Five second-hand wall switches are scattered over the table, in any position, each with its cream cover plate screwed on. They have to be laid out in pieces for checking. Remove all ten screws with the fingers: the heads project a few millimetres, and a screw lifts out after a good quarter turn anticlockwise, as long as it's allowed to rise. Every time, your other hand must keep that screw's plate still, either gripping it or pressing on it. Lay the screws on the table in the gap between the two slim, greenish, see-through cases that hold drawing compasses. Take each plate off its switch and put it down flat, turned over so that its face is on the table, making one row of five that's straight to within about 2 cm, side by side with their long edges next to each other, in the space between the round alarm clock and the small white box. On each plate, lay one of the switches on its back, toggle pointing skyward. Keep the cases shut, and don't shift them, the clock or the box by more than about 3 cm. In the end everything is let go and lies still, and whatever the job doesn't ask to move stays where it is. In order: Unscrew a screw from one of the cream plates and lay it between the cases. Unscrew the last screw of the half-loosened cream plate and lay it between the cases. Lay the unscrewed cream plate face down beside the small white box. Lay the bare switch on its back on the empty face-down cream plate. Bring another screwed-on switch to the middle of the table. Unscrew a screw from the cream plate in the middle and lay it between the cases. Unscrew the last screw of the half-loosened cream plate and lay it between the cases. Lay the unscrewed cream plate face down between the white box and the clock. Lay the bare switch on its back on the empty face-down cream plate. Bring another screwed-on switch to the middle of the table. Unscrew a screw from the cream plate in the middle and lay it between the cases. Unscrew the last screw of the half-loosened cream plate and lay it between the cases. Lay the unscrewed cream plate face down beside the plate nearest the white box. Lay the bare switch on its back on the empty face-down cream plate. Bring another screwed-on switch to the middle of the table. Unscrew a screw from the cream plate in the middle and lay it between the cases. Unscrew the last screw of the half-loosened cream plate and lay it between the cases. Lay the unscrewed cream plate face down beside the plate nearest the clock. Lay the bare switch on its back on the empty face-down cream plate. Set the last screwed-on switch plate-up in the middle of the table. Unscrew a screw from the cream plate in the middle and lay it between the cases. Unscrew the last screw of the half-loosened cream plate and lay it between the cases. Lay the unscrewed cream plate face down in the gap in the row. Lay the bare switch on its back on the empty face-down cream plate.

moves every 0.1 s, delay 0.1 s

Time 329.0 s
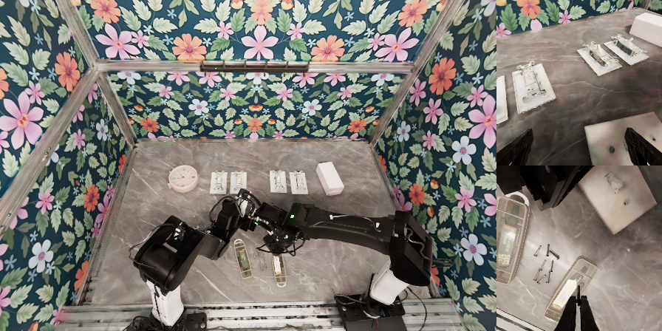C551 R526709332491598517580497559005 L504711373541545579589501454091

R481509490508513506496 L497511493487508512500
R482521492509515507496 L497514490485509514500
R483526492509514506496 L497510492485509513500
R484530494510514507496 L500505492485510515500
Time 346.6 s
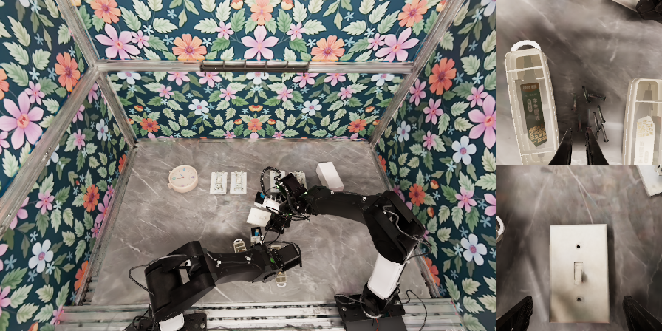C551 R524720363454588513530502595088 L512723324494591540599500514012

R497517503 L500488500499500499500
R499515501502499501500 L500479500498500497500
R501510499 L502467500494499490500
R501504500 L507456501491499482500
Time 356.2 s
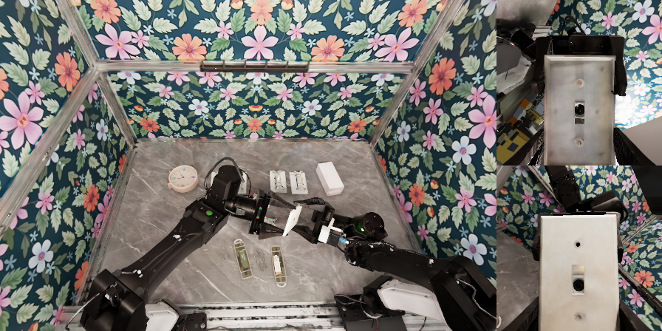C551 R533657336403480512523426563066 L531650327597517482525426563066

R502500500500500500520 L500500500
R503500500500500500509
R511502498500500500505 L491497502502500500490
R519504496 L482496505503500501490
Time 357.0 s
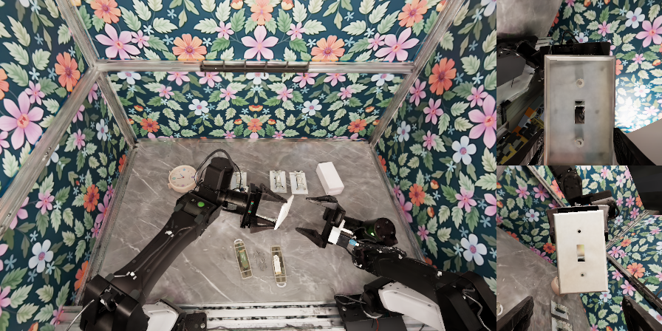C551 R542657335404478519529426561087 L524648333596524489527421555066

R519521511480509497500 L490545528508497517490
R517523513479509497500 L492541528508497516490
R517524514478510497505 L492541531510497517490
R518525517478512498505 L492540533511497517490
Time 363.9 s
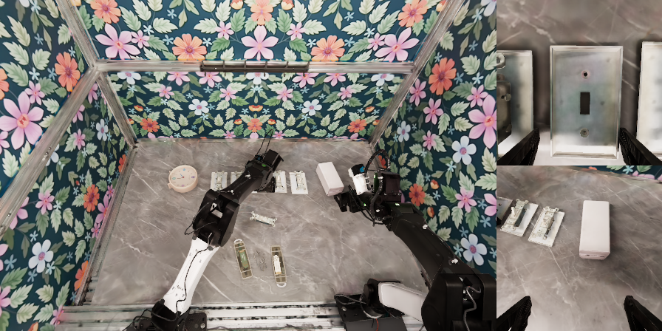C551 R591693375480572566596500528091 L514724402496592539600503502078

L507467502504517496500
L506470495503523496500
L509466495506527494500
L511463498508528492500
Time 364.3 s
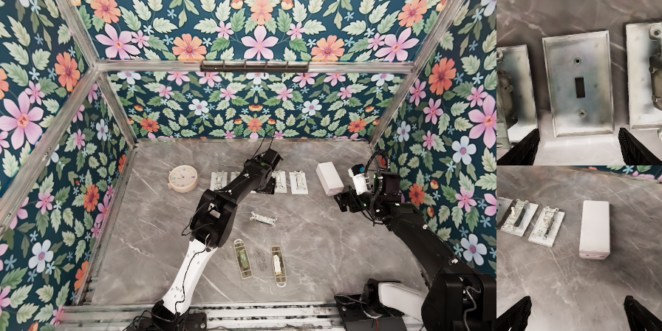C551 R591693375480572566596500528091 L514723397501594535599504488078

L511464500509529491500
L511467501510529491500
L510471500509529491500
L511472498509529492500
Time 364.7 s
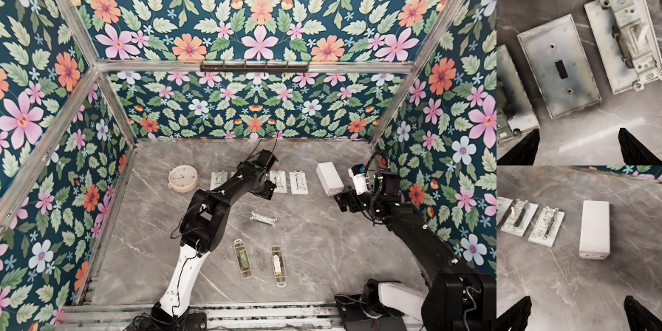C551 R591693375480572566596500528091 L514719392513594533593500463078

L511472498509529491500
L511472497509529491500
L511472496509530491500
L511472496509530491478
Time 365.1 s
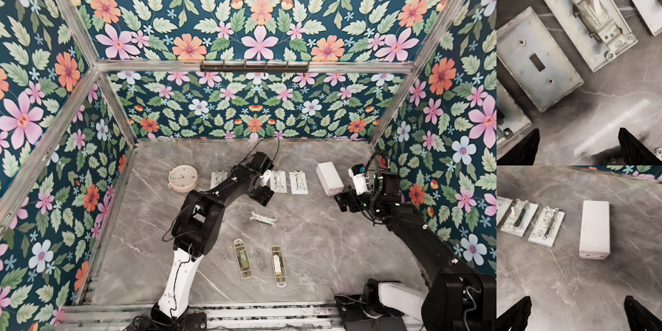C551 R591693375480572566596500528091 L515718386526593527578496437078

L510473494509530491478
L510474493509530491488
L509474492509530491500
L510475491508530490500
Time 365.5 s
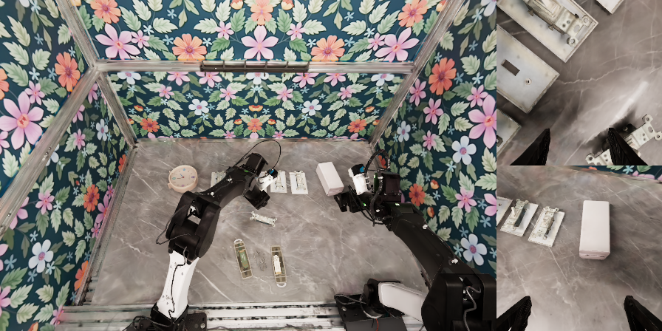C551 R591693375480572566596500528091 L516717380536591519558494419057

L509475490508530491500
L508477488507530491500
L507478486506530491500
L506479485506530491500
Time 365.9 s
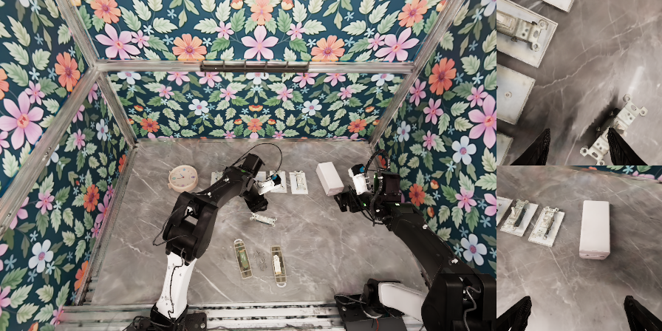C551 R591693375480572566596500528091 L517716376543590511537494407057

L506480484505530491500
L506481483505530491500
L506482483505530491500
L506484485505529491500
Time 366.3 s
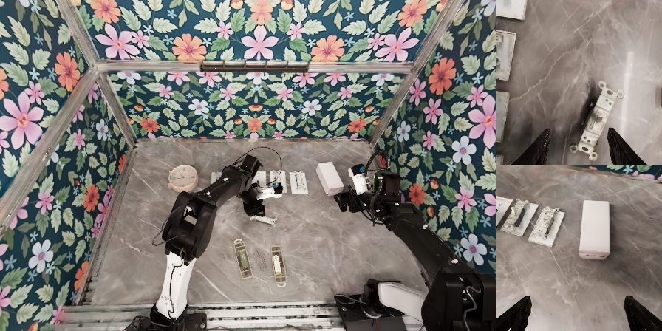C551 R591693375480572566596500528091 L518715370547588500510494401057

L507486487505528491500
L507487494504521491500
L507493497503519492500
L506499499502516493500
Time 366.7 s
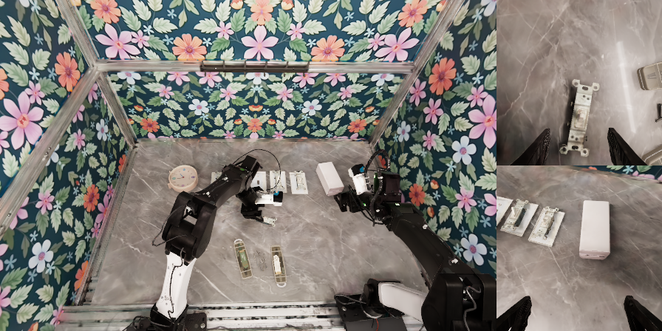C551 R591693375480572566596500528091 L518714365548587490485497401057

L505503499501515493500
L505503500500512494500
L505502502500508494500
L506501504501505494500
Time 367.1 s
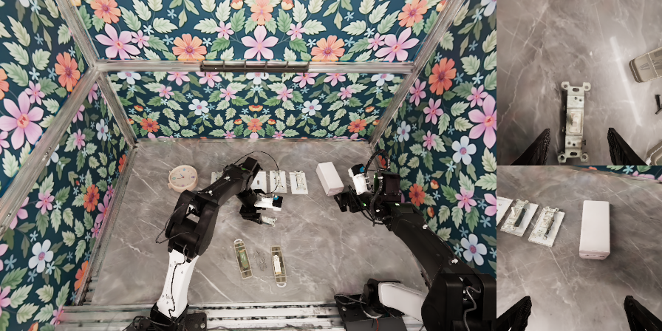C551 R591693375480572566596500528091 L518716363547587485474497404057

L505502505500503494500
L505502505500502494500
L506501505500501494500
L505500505500501494500
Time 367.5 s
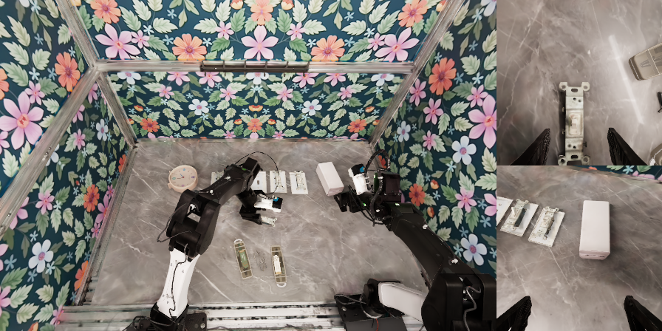C551 R591693375480572566596500528091 L518717363547587484471498404057

L505499504500501494500
L505499503499501494500
L505499503499500494500
L504499504499500495500
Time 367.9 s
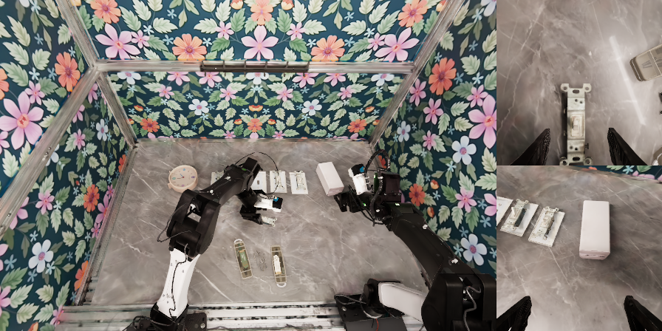C551 R591693375480572566596500528091 L519717363549586484471499404057

L502499503500500497500
L501499502
L502498502
L501498502
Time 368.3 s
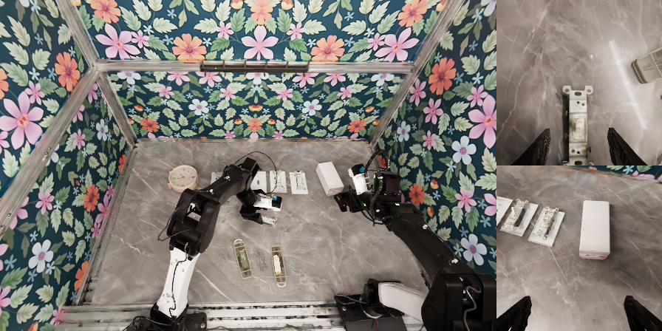C551 R591693375480572566596500528091 L519718364551584483471499404057

L501499502
L500499501
L500499501
L500499501
L500499501
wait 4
L501506502
L502513503
L503521503
L502527501
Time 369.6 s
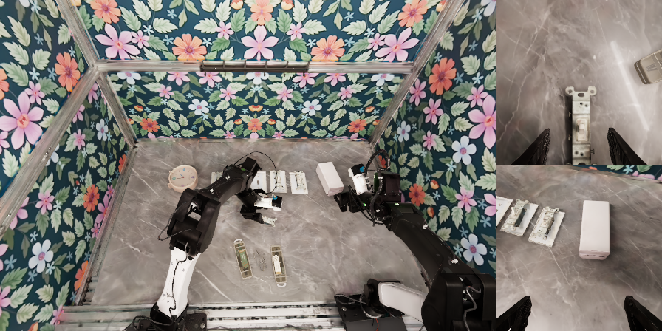C551 R591693375480572566596500528091 L520719365552584484470500404057

L501525498499499501500
L500522495
L499515493
L498510492
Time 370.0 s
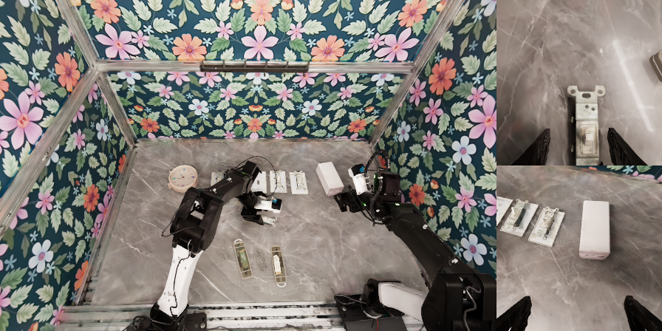C551 R591693375480572566596500528091 L520724366553584485470501404057

L498508492
L499505493
L499504494
L499504494
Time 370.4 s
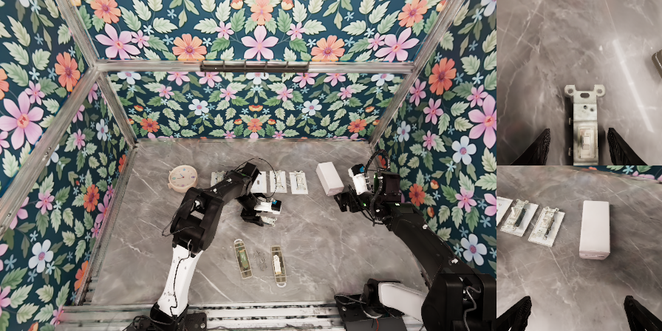C551 R591693375480572566596500528091 L520725365553584485471501404057

L499503494
L499503494
L498503495499499501480
L499501497499499501480
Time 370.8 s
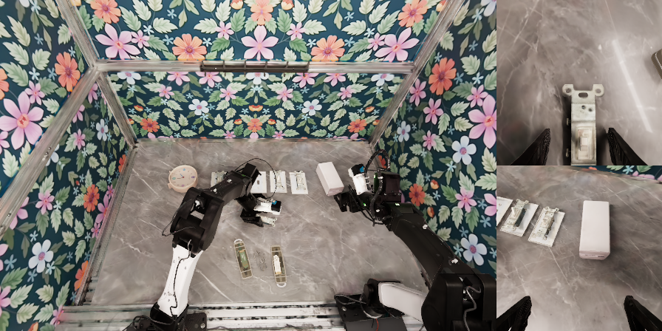C551 R591693375480572566596500528091 L520726365552584484471500404052

L499500499500499500460
L501497501501500500463
L501489501501499500480
L500482501501497500481
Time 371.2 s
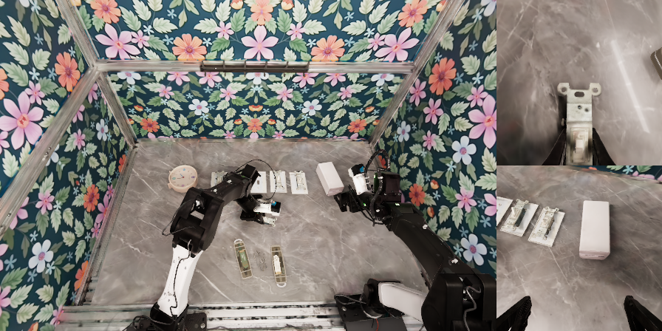C551 R591693375480572566596500528091 L519727364552584484472499404020

L500474504501489500481
L501466507502482500490
L501465513502476499490
L502467520503473499490
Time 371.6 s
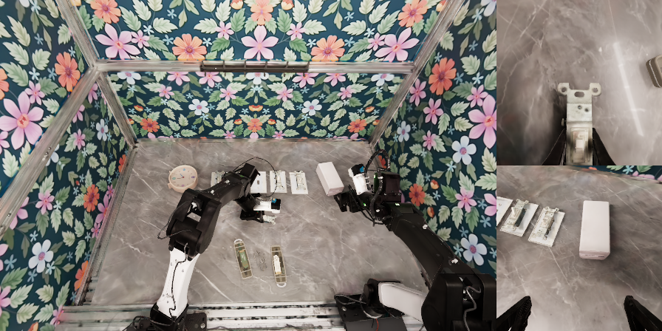C551 R591693375480572566596500528091 L518721364553584490486498401020

L502474526502472499490
L501480529501471499490
L500483531502470499490
L499483533503470499490
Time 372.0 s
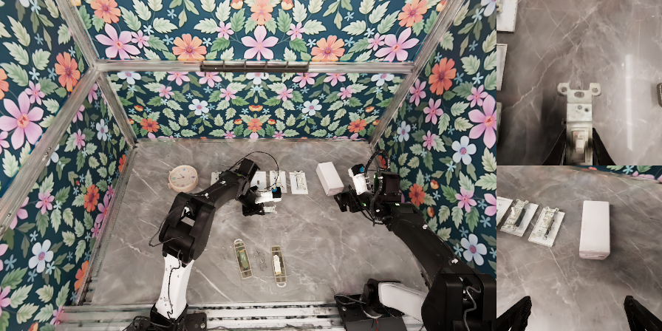C551 R591693375480572566596500528091 L518716370552585504513496401020

L499483535504470499490
L500482537504470499490
L500483539505470499490
L501482541505470498490
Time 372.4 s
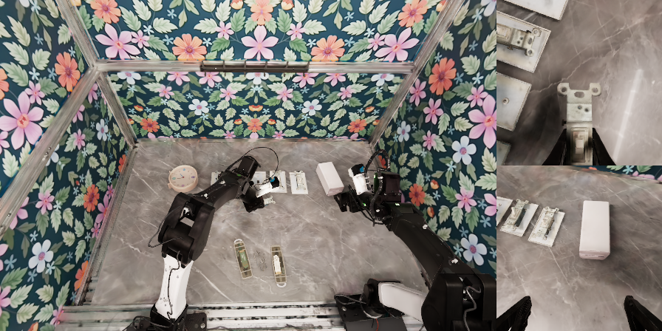C551 R591693375480572566596500528091 L517716376548586515537496407020

L502483543506470498490
L502487543506469498490
L501493541505469499490
L500500540503469500490
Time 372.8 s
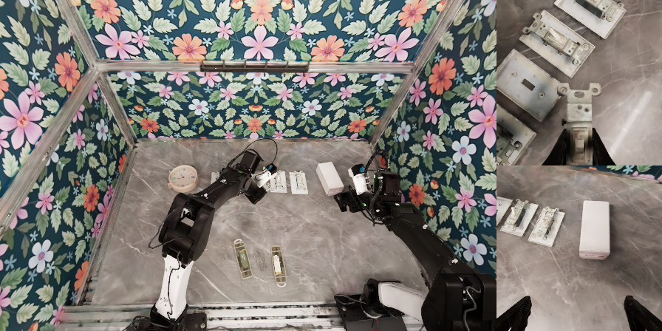C551 R591693375480572566596500528091 L517711387541585533565498424020

L499503540503469500490
L497503540503469500490
L496504538503469500490
L496505536503469500490
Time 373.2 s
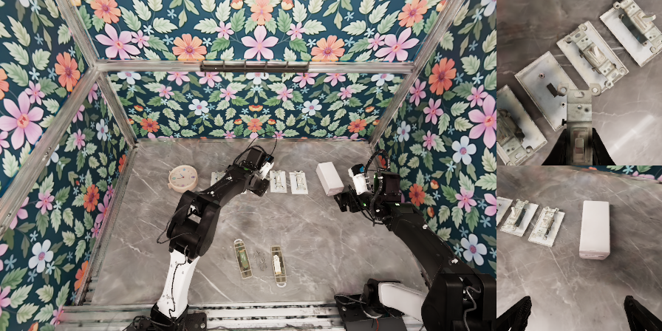C551 R591693375480572566596500528091 L517712397530585543584498445020

L495509534502469501490
L495512531502469501490
L494517527502469502490
L493520522502471502490
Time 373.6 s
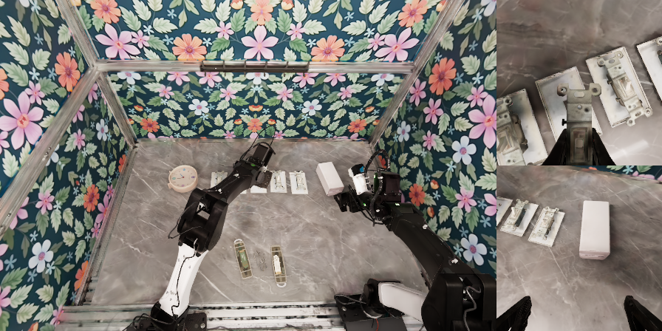C551 R591693375480572566596500528091 L517715405517585550596498471020

L493517516502477502490
L493515512502481502490
L494512510502484502490
L496510510503486502490
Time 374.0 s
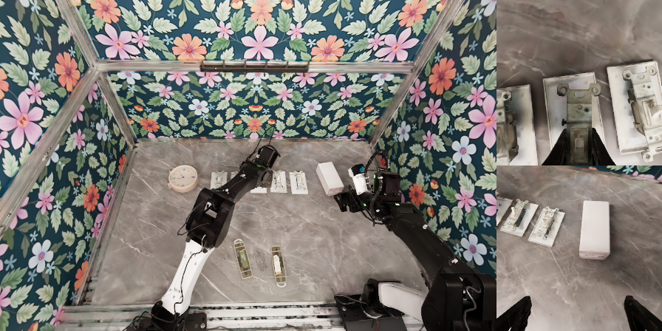C551 R591693375480572566596500528091 L516720408506586551600499490020

L497510509503487502490
L497509507503491502490
L497509507503494502490
L497509507503496502490
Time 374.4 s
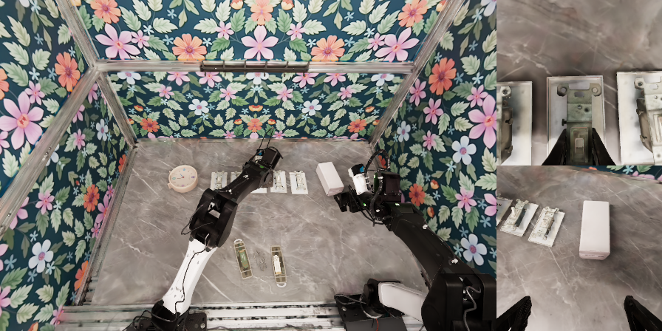C551 R591693375480572566596500528091 L515722408502586551600499498020

L497512507503497502490
L498512507503498502490
L497511506502498503490
L497511505502498503490
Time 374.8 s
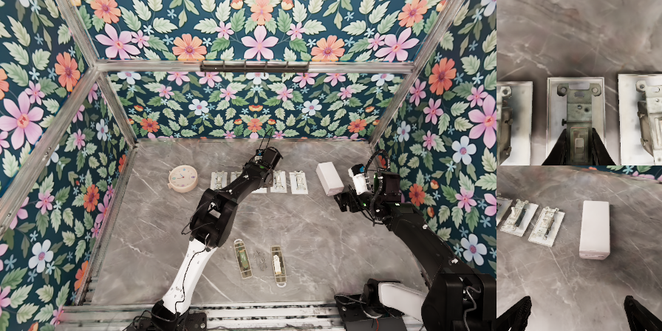C551 R591693375480572566596500528091 L515722408502585552600498500020

L497510505502498503490
L497508505502498503490
L498508505502499503490
L499507505
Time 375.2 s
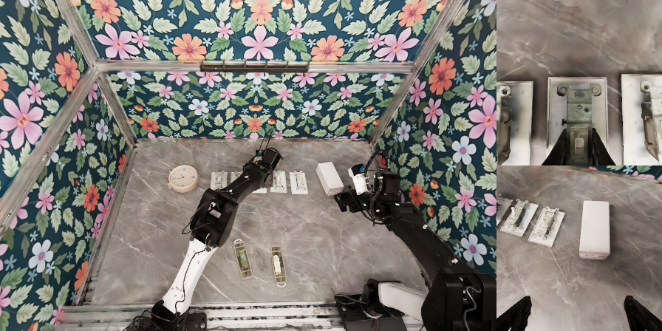C551 R591693375480572566596500528091 L515724408500585552600499501021

L500502505
L501498504
L501498502
L501498502
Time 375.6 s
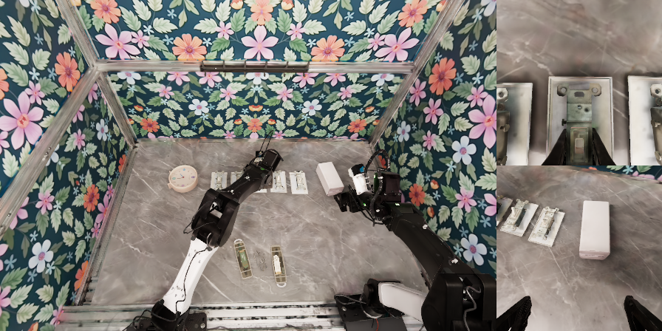C551 R591693375480572566596500528091 L514725409498585553600501502021

L501498501
L501498501
hold
hold
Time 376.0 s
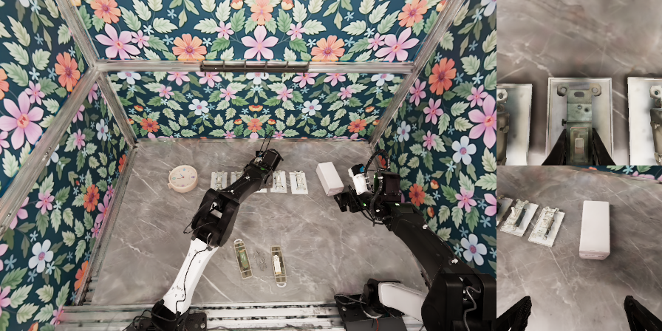C551 R591693375480572566596500528091 L515725410498585553600501502021

L500498500500500499514
L500497500
L500497500500500500531
L500496500500500500519
L500490500500500500509
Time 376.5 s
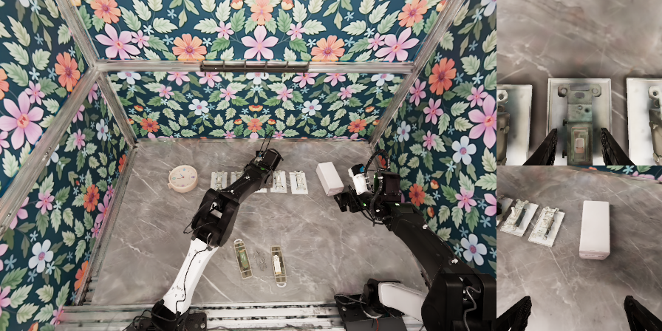C551 R591693375480572566596500528091 L515725410498584554600501502047

L499485499
L499478498
L498473496
L497472495
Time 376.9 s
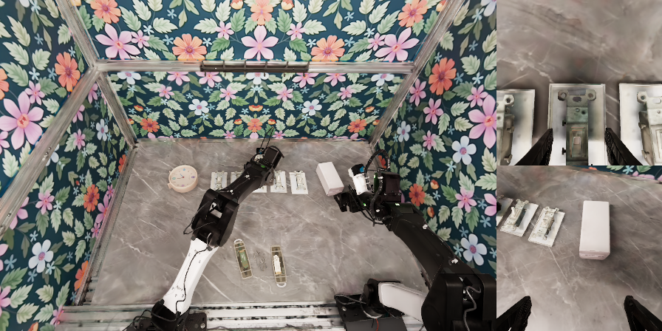C551 R591693375480572566596500528091 L516720411499584555600500502051

L497471494
L497467495
L498463495
L488458489500501500500
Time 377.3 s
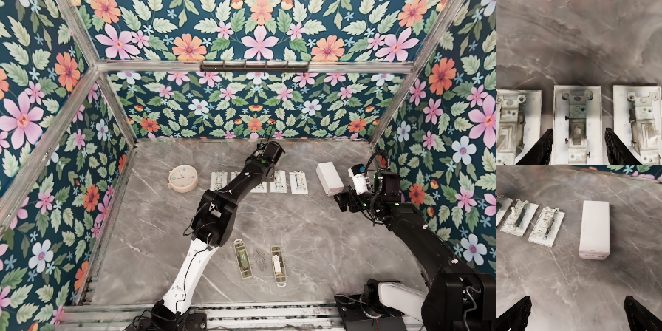C551 R591693375480572566596500528091 L516714411499584554600500502051

L478456481501501500500
L467461473
L463460473504501499500
L460465478506501497500
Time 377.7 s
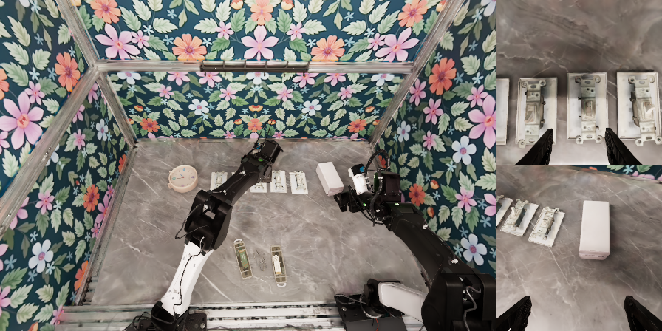C551 R591693375480572566596500528091 L510708404497585552600503500051

L460472481507501497540
L462478481507502496540
L464480480507502496520
L477481488506502496500
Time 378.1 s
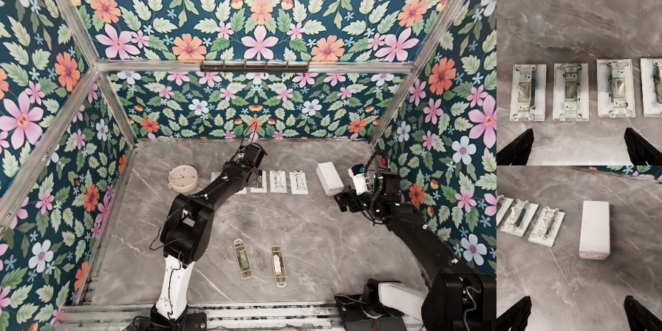C551 R591693375480572566596500528091 L497704396496584554600504501091

L478480488506502496500
L475481485506503496500
L465486475505503497500
L474484484505502496500
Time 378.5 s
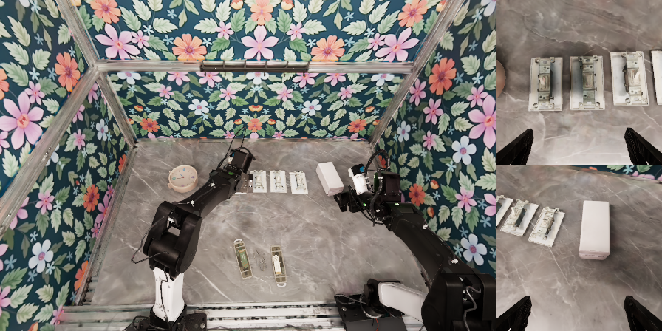C551 R591693375480572566596500528091 L487702389497582556600504499091

L476481486506502496500
L476484484506503496500
L467488474504503497500
L474487482504502497500
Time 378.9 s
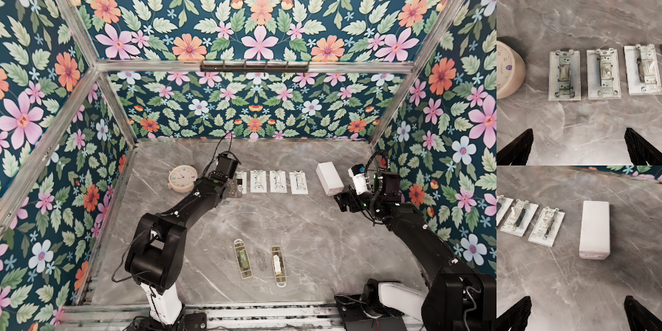C551 R591693375480572566596500528091 L479700384498581559600503499091

L476485484505503497500
L476488481505504497500
L467491473504503497500
L476490480504503497500
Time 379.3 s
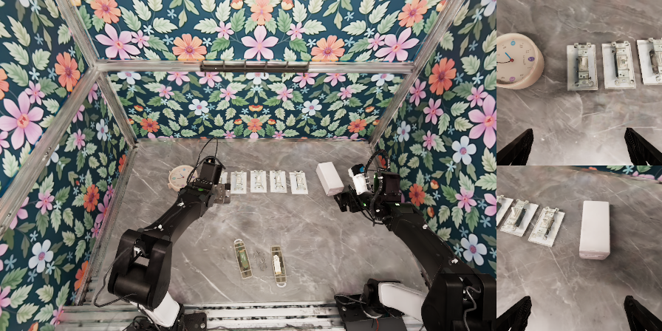C551 R591693375480572566596500528091 L469698378499579561600502499091

L478488482505503497500
L477490480505504498500
L468493473504504498500
L477492480503503498500
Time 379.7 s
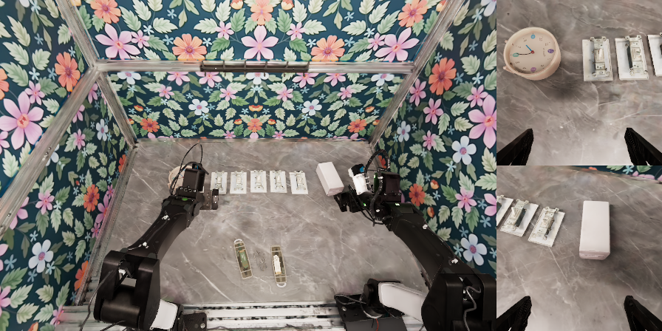C551 R591693375480572566596500528091 L460697372499578563600502499091

L480491481504505498500
L481494479503505498500
L476496475503505498500
L482495480503504498500
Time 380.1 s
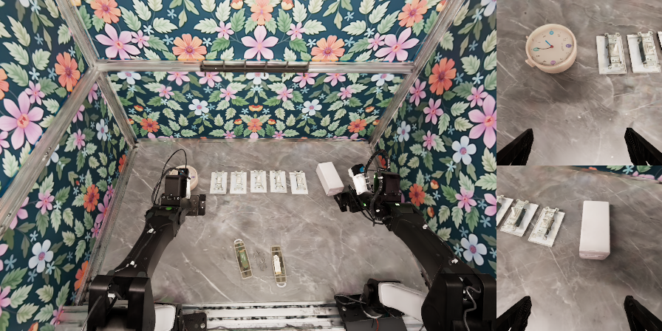C551 R591693375480572566596500528091 L450694367499576565600502499091

L489496482503505497500
L493499483502506497500
L492501483501505497500
L494499485502504498500
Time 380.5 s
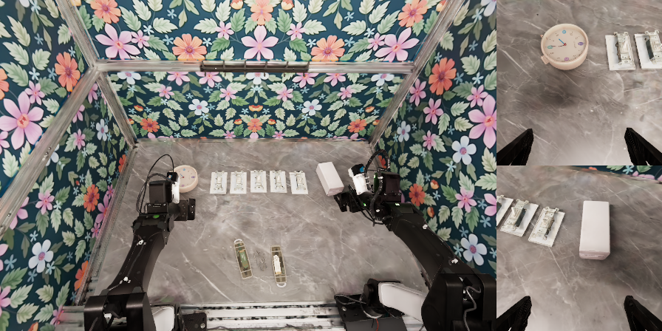C551 R591693375480572566596500528091 L444693363500574567600502498091

L497500487501504498500
L499500488501504498500
L498500488502504497500
L498501488502503497500
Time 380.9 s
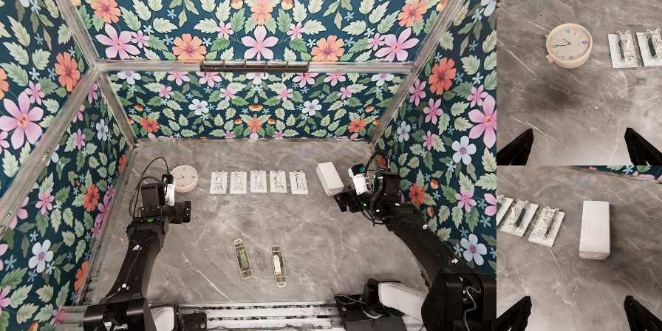C551 R591693375480572566596500528091 L441692361501573568600502497091

L498500487503503497500
L500499490503504497500
L501499492502504498500
L503499495502503498500
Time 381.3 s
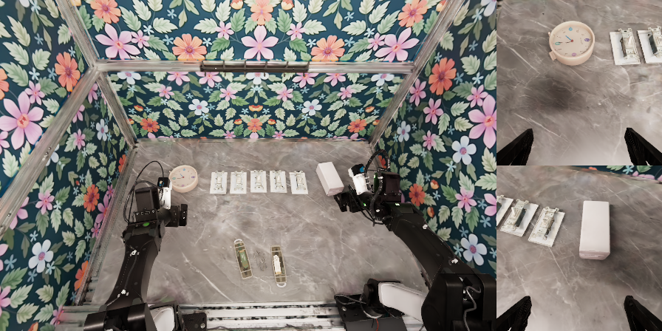C551 R591693375480572566596500528091 L439693359501573569600502496091

L505500495502503498500
L505500495502502497500
L504500495502502497500
L504499495502502497500
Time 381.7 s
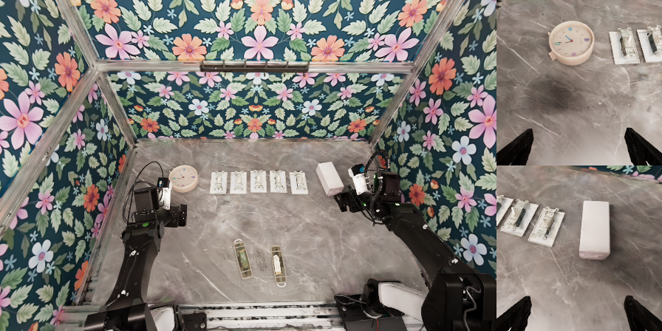C551 R591693375480572566596500528091 L439693358502573569600501495091

L503498497502502498500
L502498499
hold
hold
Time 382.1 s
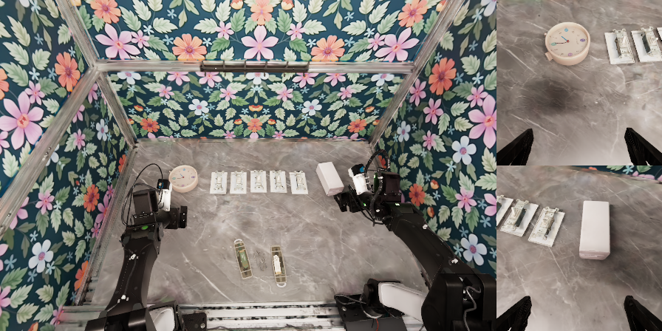C551 R591693375480572566596500528091 L440692357505571570600500493091

hold
hold
hold
hold
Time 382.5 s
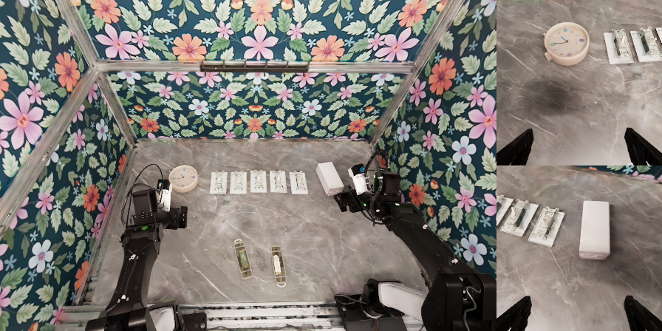C551 R591693375480572566596500528091 L440692357505571570600500493091

hold
hold
hold
hold
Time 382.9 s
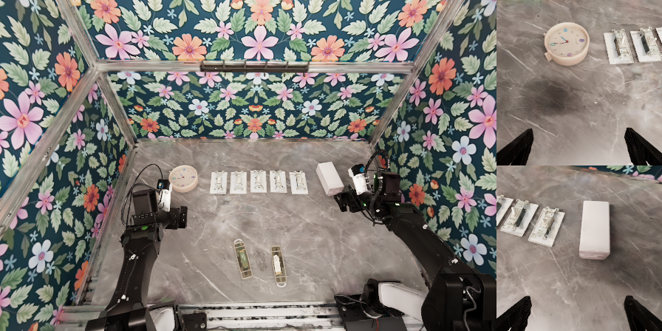C551 R591693375480572566596500528091 L440692357505571570600500493091

hold
hold
hold
hold
